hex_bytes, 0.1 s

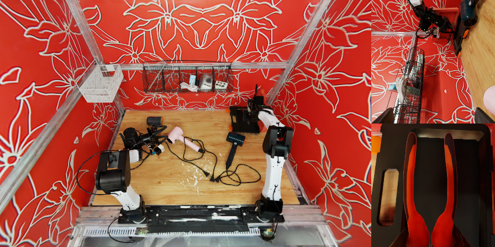R 434 799 729, 3 84 54, 100 1 -6, 42. L -120 667 505, 91 1 42, 0 100 -1, 85. Camera 877, -1 76 65, 100 1 0

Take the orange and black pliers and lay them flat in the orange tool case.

7E38118617F57CE816FFF8008008008008008001ED
